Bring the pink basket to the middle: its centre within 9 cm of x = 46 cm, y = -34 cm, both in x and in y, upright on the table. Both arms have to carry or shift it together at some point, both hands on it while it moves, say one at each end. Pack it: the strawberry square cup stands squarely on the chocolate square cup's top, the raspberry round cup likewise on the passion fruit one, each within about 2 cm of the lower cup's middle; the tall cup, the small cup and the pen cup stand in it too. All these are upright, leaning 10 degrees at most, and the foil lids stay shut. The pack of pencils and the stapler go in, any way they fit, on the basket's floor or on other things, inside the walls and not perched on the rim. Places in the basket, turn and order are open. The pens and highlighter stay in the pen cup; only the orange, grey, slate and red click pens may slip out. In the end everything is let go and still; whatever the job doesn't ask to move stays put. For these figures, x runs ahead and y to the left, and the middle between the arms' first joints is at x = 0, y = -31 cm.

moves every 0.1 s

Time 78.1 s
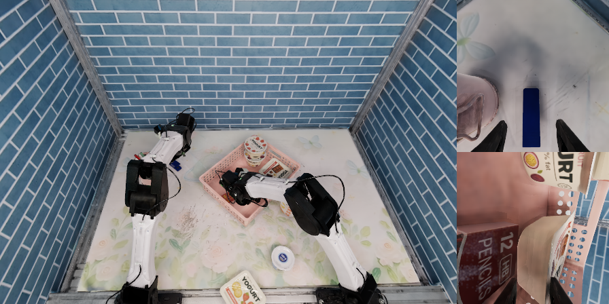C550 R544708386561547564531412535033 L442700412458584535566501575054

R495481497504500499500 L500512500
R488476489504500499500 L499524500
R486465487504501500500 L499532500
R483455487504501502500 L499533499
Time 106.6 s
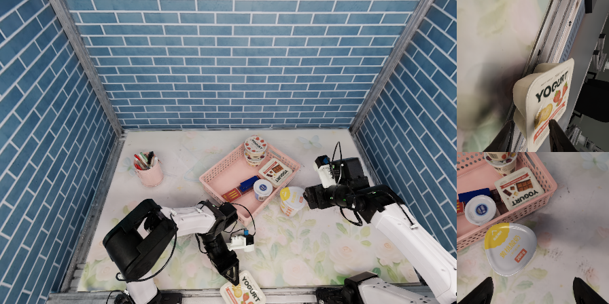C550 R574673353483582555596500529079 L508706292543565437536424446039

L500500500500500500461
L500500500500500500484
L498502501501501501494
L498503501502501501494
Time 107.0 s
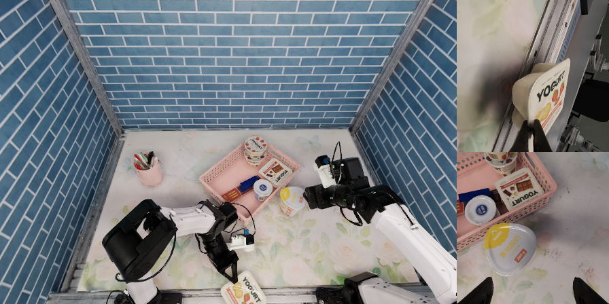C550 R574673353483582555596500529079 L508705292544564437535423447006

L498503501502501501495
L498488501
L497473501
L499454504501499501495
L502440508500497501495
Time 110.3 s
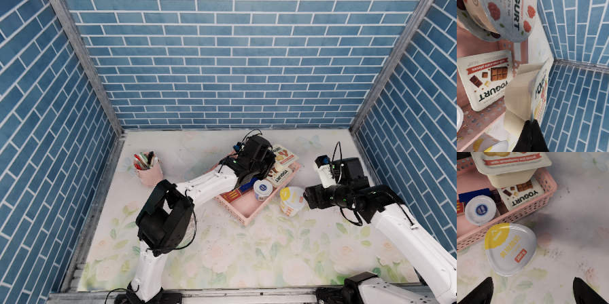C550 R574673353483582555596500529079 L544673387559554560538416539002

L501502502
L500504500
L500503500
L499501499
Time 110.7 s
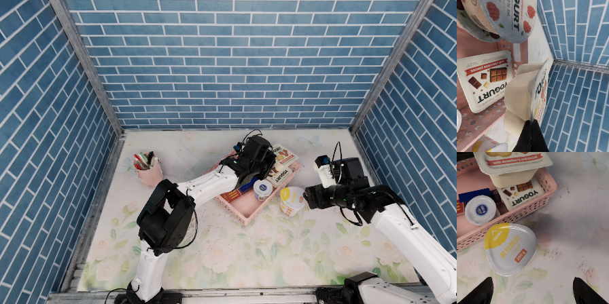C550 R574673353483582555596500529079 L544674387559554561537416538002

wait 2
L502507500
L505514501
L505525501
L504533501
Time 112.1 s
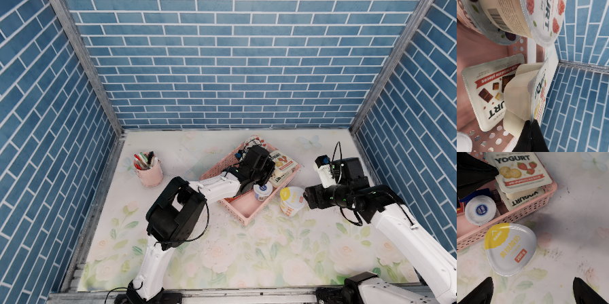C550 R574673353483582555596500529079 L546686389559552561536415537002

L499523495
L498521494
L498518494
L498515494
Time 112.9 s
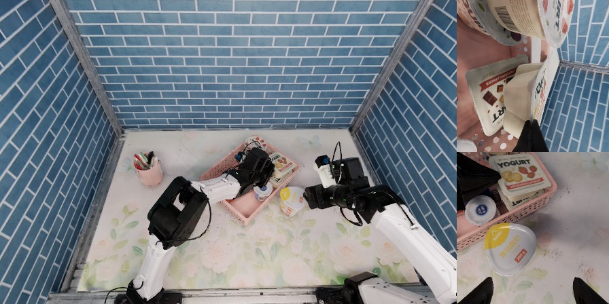C550 R574673353483582555596500529079 L546689389560551562536414537002

L498514494
L498513494498500502499
L498512495497500503499
L498512495497500503499
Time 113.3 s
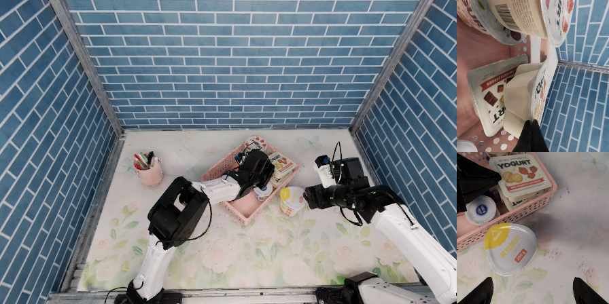C550 R574673353483582555596500529079 L546689389560550562535413535002

L497511495497500503499
L497511496497500503499
L497511496497500503499
L497511496496500503499
L497511496496500503499
L497511496497500503499
L497510496497500503499
L497510496497500503499
L497510496497500503499
L498509497497500502499
L498509497497500502499
L498509497497500502499
L498509497497500502499
L498508497498500502499
L498508497498500502499
R491511495493499499500 L498508497498500502532
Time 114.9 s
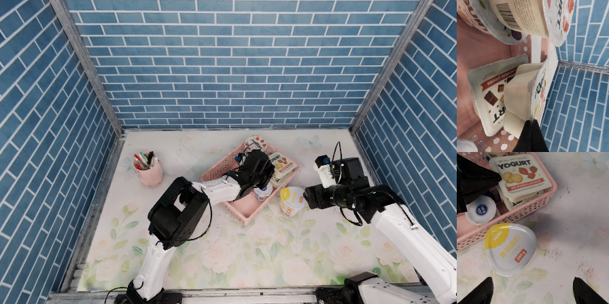C550 R574673353483582555596500529079 L546691388559552562536415537007

R481522490487499497500 L497508498498500502532
R474531486481499495500 L494493496501500499521
R476536482478501494500 L492469497506500495500
R490525486484504495500 L487460493506500496500
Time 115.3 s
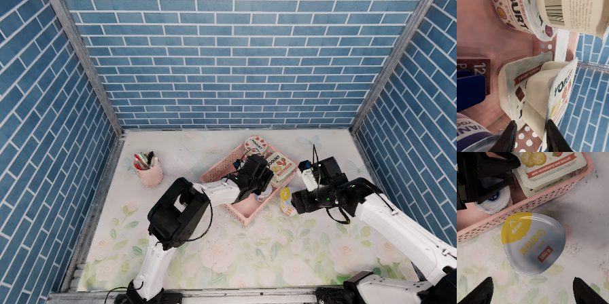C550 R564681350483590540594502535079 L543696384556559558541419543033

R500514490490505496500 L485448493506500496500
R506505494495505498500 L467447500508503503506
R505503496497504498500 L450444508511506508506
R505504496497503498500 L432444512514509514510
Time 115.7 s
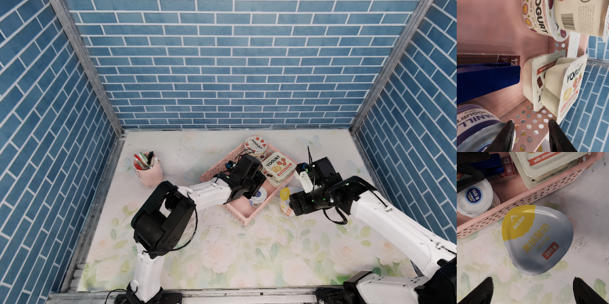C550 R564683349485592537594502533079 L535695378553567552549426545038

R505504496497503498500 L422446518516511518507
R504503497497502498500 L422448516517513520510
R503502498 L425450514517516522506
R501502499 L426453512517517523510
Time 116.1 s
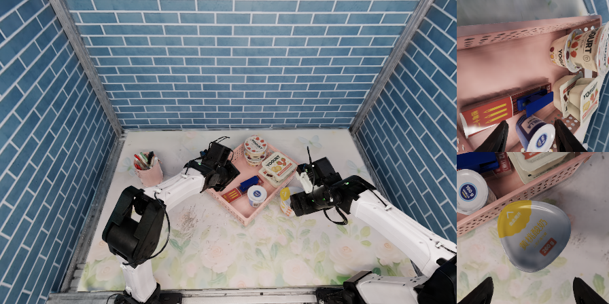C550 R565683348487593535595501531079 L504690379537579548572442539052

L424454513517518524507
L423454514518518525510
L423453516519518526506
L423451518520518526510
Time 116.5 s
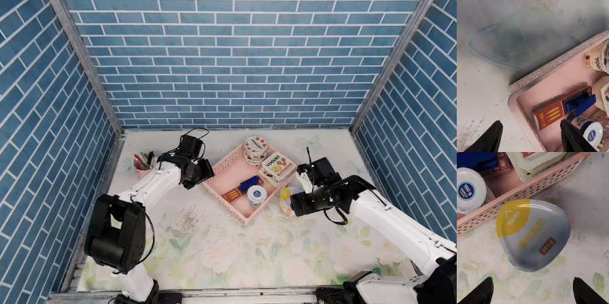C550 R565684348488593535595501531079 L481689377524587543587461529063

L421450521521518527507
L421448523521517527509
L421447525522517528506
L434447527522515524506
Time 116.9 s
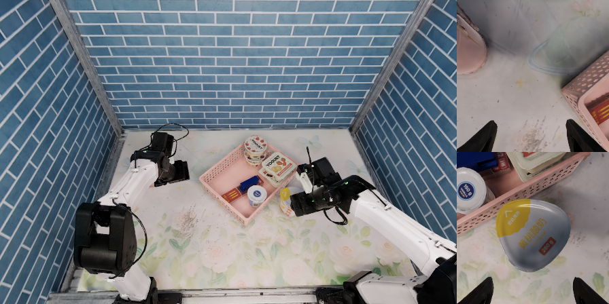C550 R565684348488593535595501531079 L453687374508592539598486513075

L444447528523513521500
L465448529523510515500
L480449529522507510500
L489450529522504507500
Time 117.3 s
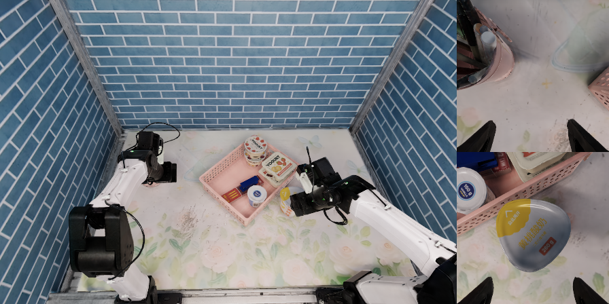C550 R565684348488593535595501531079 L444687374502592540600496503077

L492450529522502504500
L492450530522501503500
L492450530522500503500
L493454529521500502500
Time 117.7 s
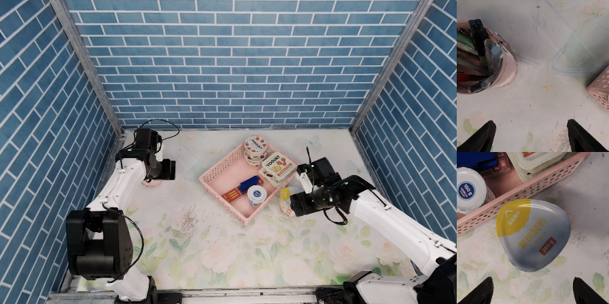C550 R565684348488593535595501531079 L443681376501589546600499500077

L494467524517499502500
L497483518511499501500
L499494513506500500500
L500498509504500500500
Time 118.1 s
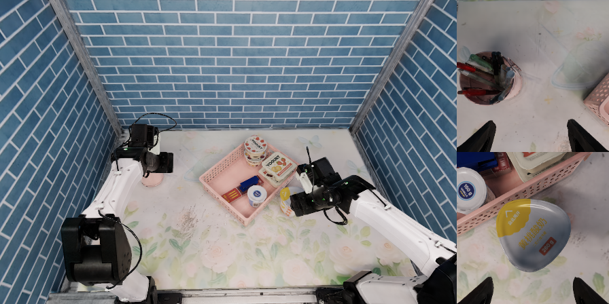C550 R565684348488593535595501531079 L441674380499583555600500501077

L500500506
L500502503
L501504501
L501505499
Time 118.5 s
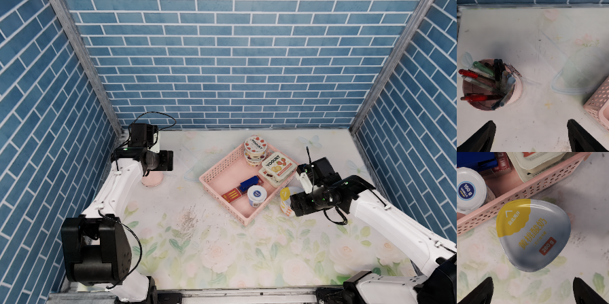C550 R565684348488593535595501531079 L441673382499582558600501501077

L500505499
L500505498
L500505498
L500505498
L500504498
L500504498
L500503498
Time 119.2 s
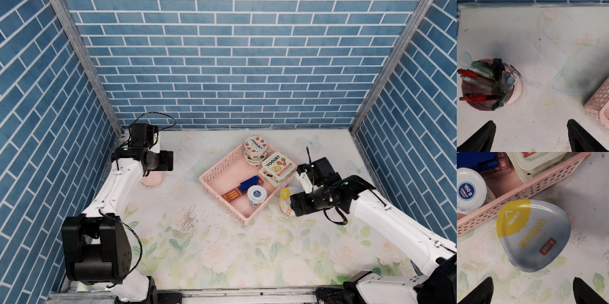C550 R565684348488593535595501531079 L441674382499582557600500501077

L500502498
L501502498
L501502498
R500513501500500500511 L501502498
R499526502500499500511 L501502498
R499537502500499500506 L501502498
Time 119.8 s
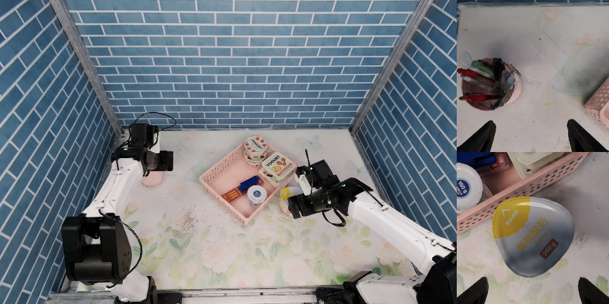C550 R565689348488593534595501531090 L441674382499582557600500501077

R498535503 L501502499
R496525506
R494510514503499502500
R493501518503499502500
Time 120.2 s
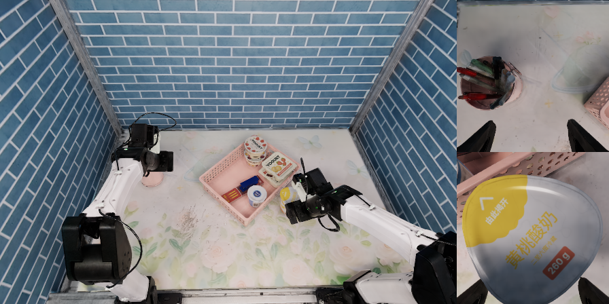C550 R565698348489594533595500531090 L441674382499582557600500501077

R493497518503499502500
R493492518503499502500
R494490517503499502500
R495491516
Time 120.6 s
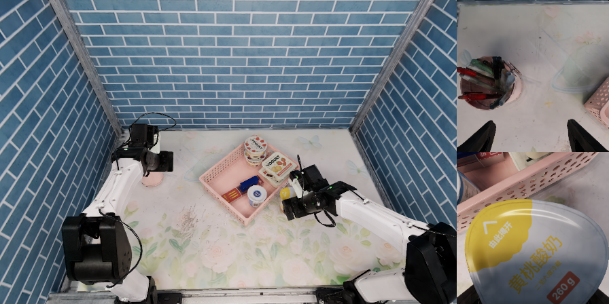C550 R563698352489593534595500532090 L441674382499582557600500501077

R496493514
R497494513
R498494511
R499494509
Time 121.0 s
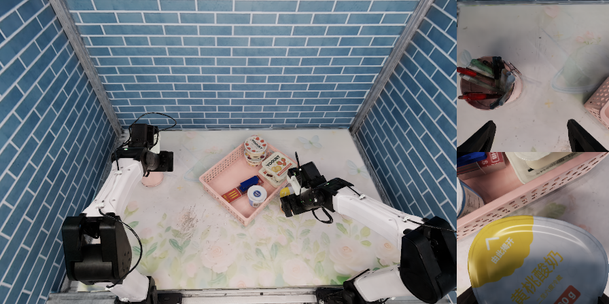C550 R562697354489593534595500532090 L441674382499582557600500501077

R500493507
R500493506
R500494506
R500494506
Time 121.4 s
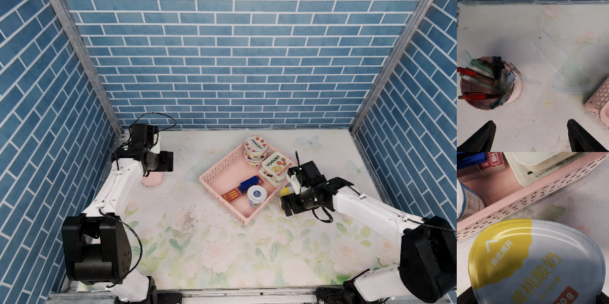C550 R562697355489593534595500532090 L441674382499582557600500501077

R500495504
R499498502
hold
hold
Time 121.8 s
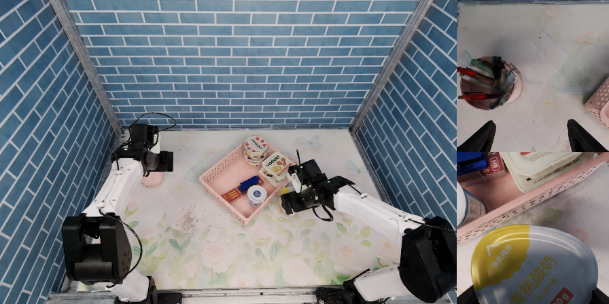C550 R562696356488593535595500532090 L441674382499582557600500501077

R499500500500500500482
R499500500500500500482
R500500500500500500485
R500500500500500500486
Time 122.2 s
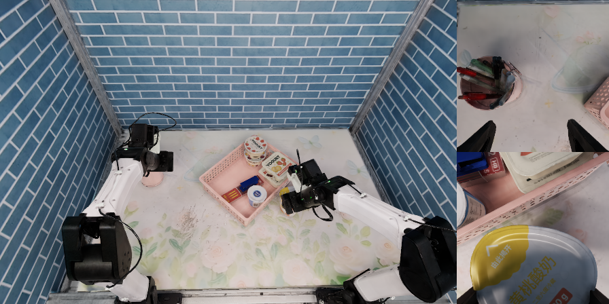C550 R562696356488593535595500532086 L441674382499582557600500501077

R500500499500500500487
hold
R500484499
R499468499
R497441499501498500490
R495420501503496501490
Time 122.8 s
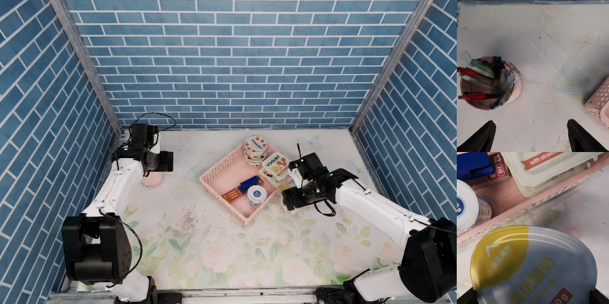C550 R561687357488593533595501533086 L441674382499582557600500501077

R492408499503493501490
R490407493501491500490
R473429489498480498490
R457454488496470496490
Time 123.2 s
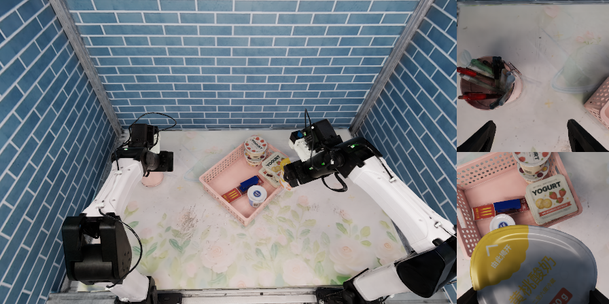C550 R557658360482590540592501540086 L441674382499582557600500501077

R443489488494462494490
R438508489495458495490
R438525493497458497490
R437533498500458499490
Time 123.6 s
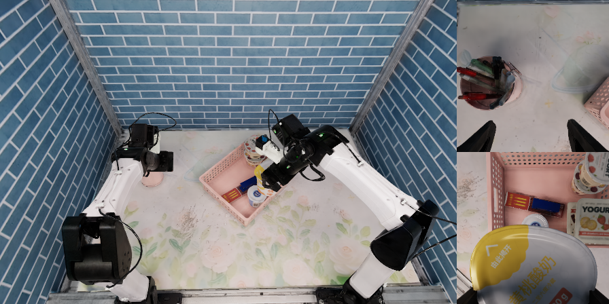C550 R537659358475594523569501572086 L441674382499582557600500501077

R446532502503465502490
R453528505505471504490
R470513505506481505490
R482503503505489505490
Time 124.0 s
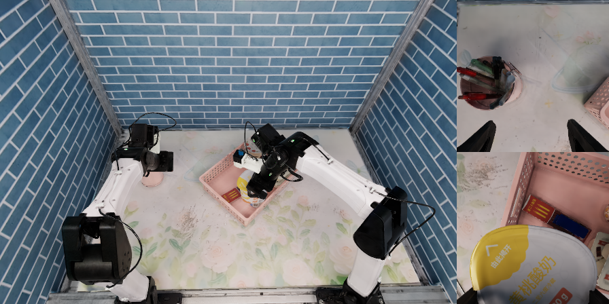C550 R524671358470595513544501590086 L441674382499582557600500501077

R490497502504494504490
R492496500502496504490
R494497499501497503490
R494497498501498503490
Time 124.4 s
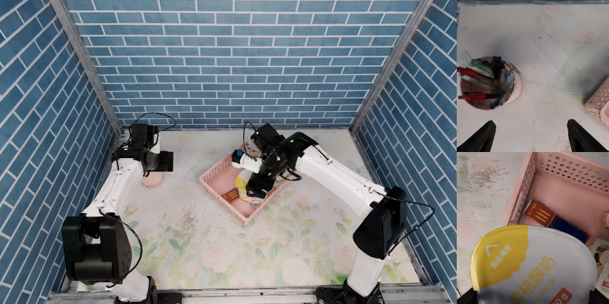C550 R523671358468594514540500591086 L441674382499582557600500501077

R495497499501499503490
R497498498
R498497498
R499496499
